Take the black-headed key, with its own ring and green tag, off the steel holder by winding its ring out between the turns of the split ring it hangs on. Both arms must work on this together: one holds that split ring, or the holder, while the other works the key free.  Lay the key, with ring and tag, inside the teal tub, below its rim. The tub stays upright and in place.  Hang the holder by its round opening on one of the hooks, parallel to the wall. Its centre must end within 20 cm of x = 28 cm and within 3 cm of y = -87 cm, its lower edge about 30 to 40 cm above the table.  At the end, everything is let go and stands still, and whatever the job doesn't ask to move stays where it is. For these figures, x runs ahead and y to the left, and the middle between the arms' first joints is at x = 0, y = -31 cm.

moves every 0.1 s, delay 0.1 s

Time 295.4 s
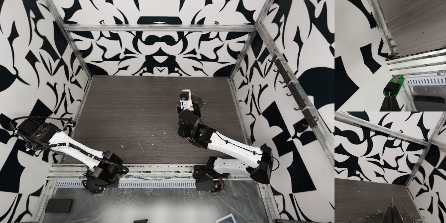C558 R534651366526502597592469476001 L372687314461591515584541464002

R534479500504511512499 L493506472497488497499
R537476498505512512499 L495506473498488496499
R539475497505512512499 L496505472499487496499
R537477497504512510499 L497505474499488496499
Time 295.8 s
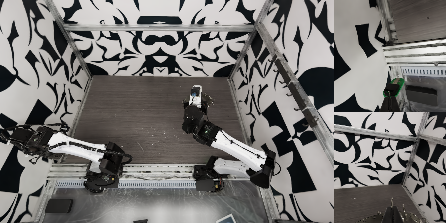C558 R544646367536502593592482465001 L369688304460591506589541479002

R540475494505512509499 L498505474499488496499
R541475493505513508499 L500504475500488497499
R540477493504513507499 L500504476500487497499
R541474493504515506499 L500503474500486496499
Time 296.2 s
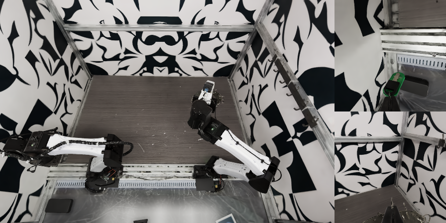C558 R555640367547501588588493453001 L368688294460592498591540495002

R542473492504516505499 L500503473500486496499
R539477492503515503499 L499503472500486496499
R540478493502517501499 L500500469500485497499
R542479493501518500499 L500498465500483498499
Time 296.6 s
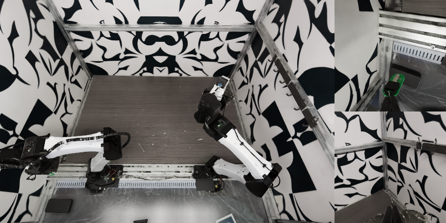C558 R567633366561500580580501439001 L369689285464593491592537512002

R534482494500515500499 L499496471500487499499
R533483495499515499499 L498494468500486499499
R534485497498516499499 L499493464500485499499
R529489498497515498499 L499493468500487500499
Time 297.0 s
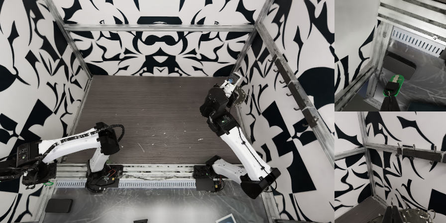C558 R578629365574499568568504427001 L370690275469594485589534530002

R529490497497515498499 L500495466500487500499
R530491497497515499499 L502495464500487500499
R530490496497515499499 L503494465500487500499
R530489496497515499499 L504494463500487500499
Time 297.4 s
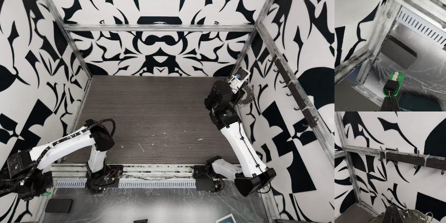C558 R588627366584499554554502416001 L372690264474594480582533547002

R530492495497515499499 L506495462501487499499
R530493496497515499499 L507496462501487499499
R527493496496513499499 L510495461500487500499
R524493496497512500499 L513497461500487499499
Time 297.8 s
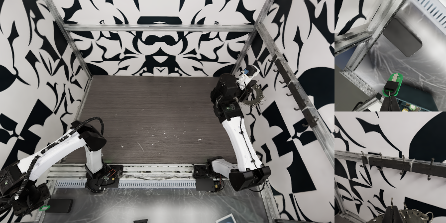C558 R598626366592500540540501408001 L375690252480595478573529561002

R523493494497511500499 L515497460501486499499
R519494494497509500499 L517498460501487499499
R516496494497508500499 L519500460501487499499
R513496495497507500499 L520500462501488499499
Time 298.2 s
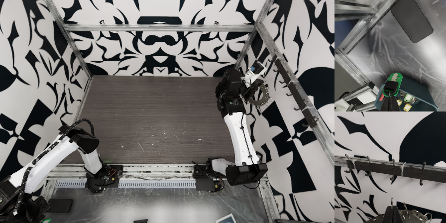C558 R605625366595500530530499405001 L381691239486596476561527574002

R510495496498505500499 L514499471500491499499
R506495496498504500499 L513499476500493500499
R503495495 L513499480500494500499
R502494495 L515499480501494499499
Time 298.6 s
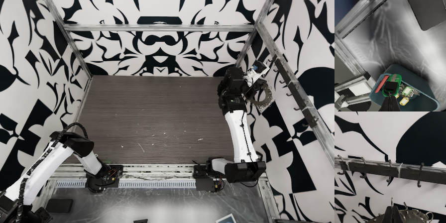C558 R607626366596501526526498404001 L386692231490596476552526581002

R502495495 L512500481501495499499
R502494495 L509500484501497499499
R502496495 L508500488500498499499
R502498496 L507499489500498499499
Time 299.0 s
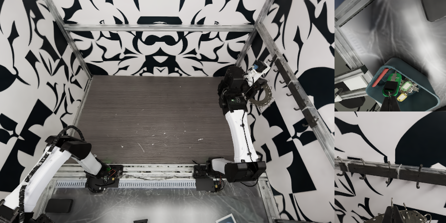C558 R607624365597501526526498403001 L390692226492597476546525585002

R501500498 L507498489
L507499488500498499499
L507499488500498499499
L506499491
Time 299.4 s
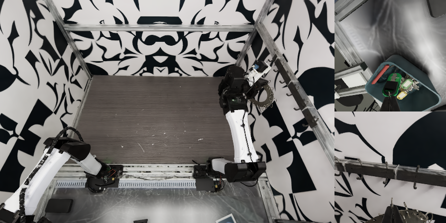C558 R608624364597501524524497403001 L392693224493597476544525586002

L504498493
L503498494
L502498495
L502498495
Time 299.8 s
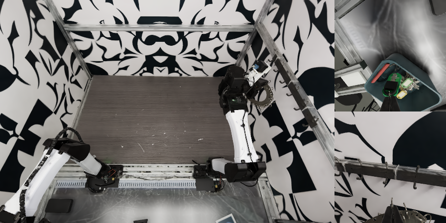C558 R608624364597501524524497403001 L393693223493597476543525587002

L502498495
L501499496
hold
hold
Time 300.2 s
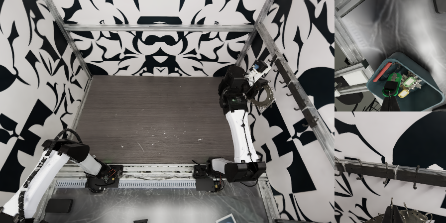C558 R608624364597501524524497403001 L393692222493597475543526587002

hold
hold
hold
hold
hold
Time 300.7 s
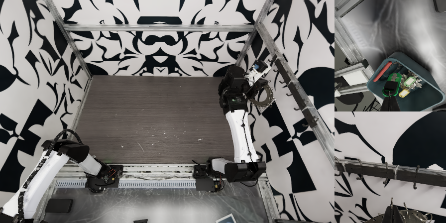C558 R608624364597501524524497403001 L393692221493597475544525586002

hold
hold
hold
hold
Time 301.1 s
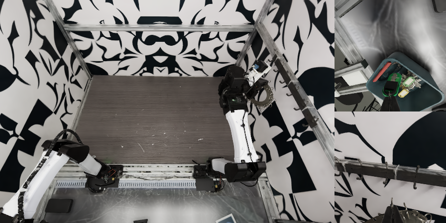C558 R608624364597501524524497403001 L393692222494597476544525587002

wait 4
R503500496 L502500499501497500499
R505499492500502500499 L503500497501494500499
R510497482500505500499 L507501493501486500499
R515496472500507500499 L511503490501479501499
R517495463500509499499 L514503488501474501499
R517494458500509500499 L515503488501471501499
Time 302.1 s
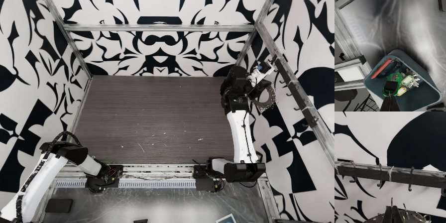C558 R611623361598501520520498402001 L395693219496597476534524591002

R514497459498509500499 L515503488500470501499
R513501462496510500499 L515503488500470500499
R512503464495510500499 L516503488499469500499
R511503462495510500499 L516503488499469500499
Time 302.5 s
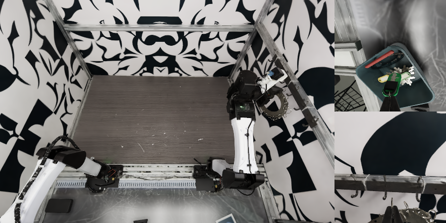C558 R616620349600500510510502400001 L399694215503597477509523597002

R510505461495510500499 L517503489498469500499
R508506462494510501499 L517502488498469500499
R507508463493510501499 L517503489497469500499
R506509465492510501499 L517503488497469500499
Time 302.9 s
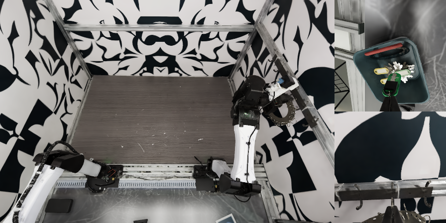C558 R619618336600500499499504400002 L404695212509597478482524595002

R504508465493509501499 L518503489496469500499
R503509466493509501499 L518503488496469500499
R502509473493507502499 L518503489495469499499
R502511480492506502499 L518503489495469499499
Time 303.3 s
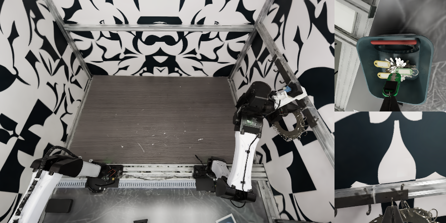C558 R620617324599499489490505401002 L408696208515597479456525586002

R501511490492504502499 L518503489495469499499
R501509495494502502499 L518502489494471499499
R501509499493501502499 L515502493495477499499
R501509500494501502499 L513501495496480498499
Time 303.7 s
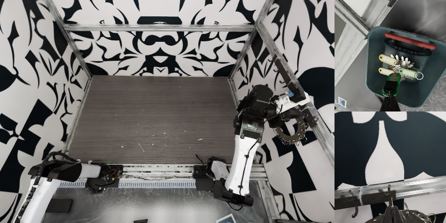C558 R620618320599500486486504401002 L413698205521596481435528571002

R501507500495501501499 L511501494496482498499
R501506500495501501499 L511501493496483498499
R501506501496501501499 L512502495496484498499
R500505501497500501499 L512501496496484498499
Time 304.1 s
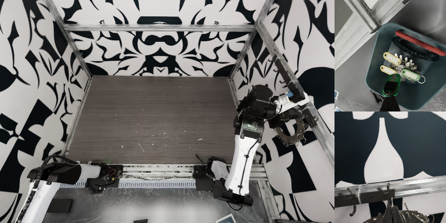C558 R620618320599500485485501401002 L415698203524595482425530559002

R500505501 L512501495496485498499
R500504501 L509500495497488498499
R500502500 L507501497498492498499
L505500498498495498499
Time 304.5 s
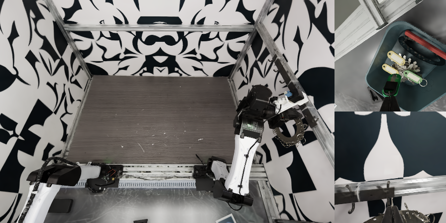C558 R620620320599501485485498401002 L417699202527595482419532550002

L504499500499496499499
L504499500499497499499
L504500500499497499499
L504500500
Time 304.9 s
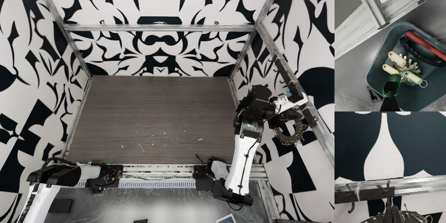C558 R620620320599501485485498401002 L418699202527595482418532548002

L503500500
hold
hold
hold
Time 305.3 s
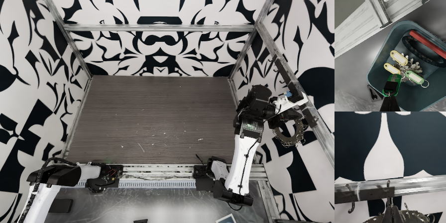C558 R620620320599501485485498401002 L418699202528594483418533546002

hold
hold
hold
hold
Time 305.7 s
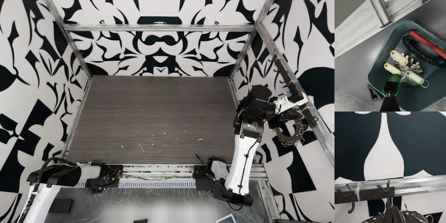C558 R620620320599501485485498401002 L418699202528594482418533546002

hold
hold
hold
hold
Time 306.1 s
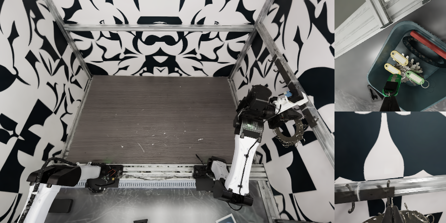C558 R620620320599501485485498401002 L418699202528594482418533546002

hold
hold
hold
hold
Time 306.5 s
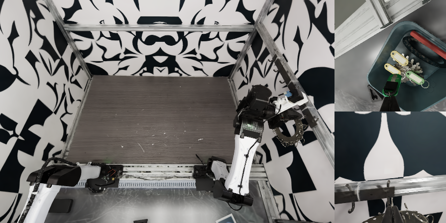C558 R620620320599501485485498401002 L418699202528594482418533546002

hold
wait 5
R503499499500501500499 L502505499500500497499
R506499498 L504510497500499494499
R512498497500503500499 L506518497500499493499
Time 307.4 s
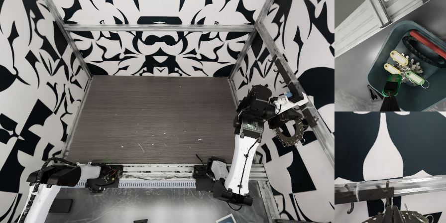C558 R621620319599501484484498401002 L419700202529594483418534546002

R516498498500503500499 L506522496499499493499
R519498501501502499499 L507525500499498494499
R520498506500501499499 L507522503498498494499
R521498508500500499499 L508517505496498494499
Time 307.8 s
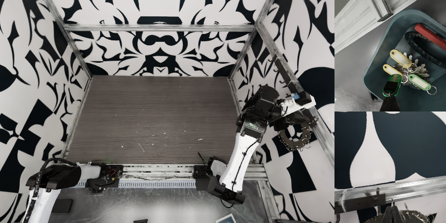C558 R625620315597501477477498403002 L421708204535593486420537547002

R522500509500500500499 L508512506495498494499
R520500510 L507507506494498495499
R516499509501499499499 L506506506494499495499
R509498507502498498499 L507508507495499495499
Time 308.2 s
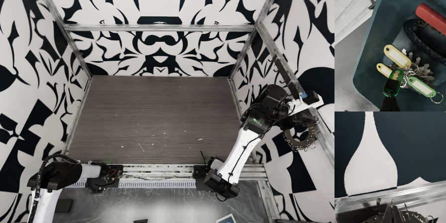C558 R632621316596502474474495404002 L424715208540591487421541546002

R504499506503498498499 L506509507495499496499
R501499503503499498499 L503509504497499497499
R501503502 L502507502497499498499
R501506502 L502503500496499497499
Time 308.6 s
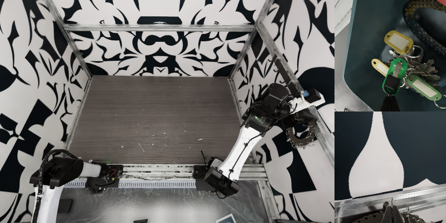C558 R633621318597502475475495403002 L426719211543589486423544545002

R501507502 L503502501496499497499
R501509502 L503501502497499497499
R501509502 L503499501497499497499
R501509502 L502498500497499497499
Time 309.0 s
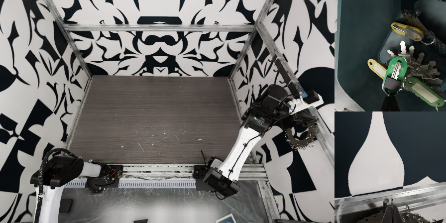C558 R633623318597502475475495403002 L427722213545588486423546545002

R501508502 L501496499497499498499
R501508502 L501495499497499498499
R501506502 L500495499497499499499
R501504502 L500495499498499499499
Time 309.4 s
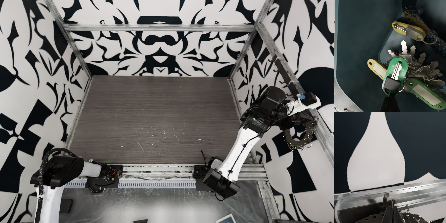C558 R633625318597502475475495403002 L427722213545588485424547544002

R501503502 L500495499
R501503502 L501496499
R501503502 L500496500
R501503502 L500497500
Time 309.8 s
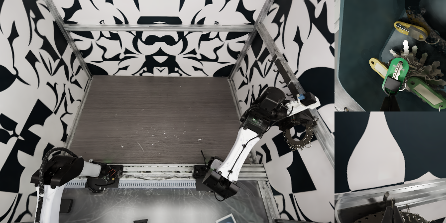C558 R633625318597501475475497403002 L427722213546587484424548543002

R501502501 L500498500
R500502501
R500502501
R500502501
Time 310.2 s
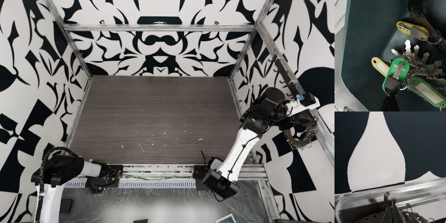C558 R633625318597501475475498403002 L428721213546587484423549542002

R500502501
hold
hold
hold
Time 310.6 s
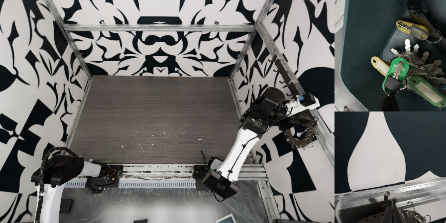C558 R634625318597501475475498403002 L428721213546587484423548542002

hold
R500501500499500500514 L499501497
R500501500499500500513 L498503496
R500501500499500500510 L498504496
L498506496
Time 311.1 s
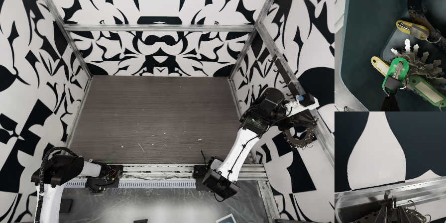C558 R634626318597501475475498403013 L428721213546587484424548543002

R494496500500499500500 L499506496500500500514
R489494502500498500500 L499505496500500500510
R476491506500492500500 L499505496500500500507
R465488508500488500500 L499505496
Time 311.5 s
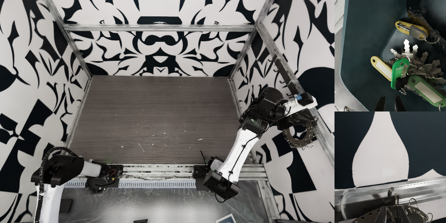C558 R632626320598501478478497402013 L427721213546587484424548543012

R459485505501485500500 L498502497
R460485500501485500500 L497498498
R465489496500485500500 L494489500
R469493496499485500500 L493482502
